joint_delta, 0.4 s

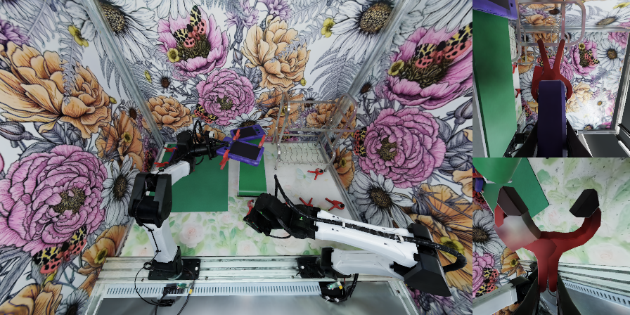R joints 64 73 52 -30 -3 96, 145 9 161, 24 59 -77, -43 -65 -63, 18. L joints -6 111 73 42 72 -93, 452 100 275, 22 -98 1, 0 1 100, 22. Camera -65 58 796, 65 -1 -76, -1 -100 0

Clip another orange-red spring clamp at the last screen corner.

R445458447769428444482 L500500500500500500478
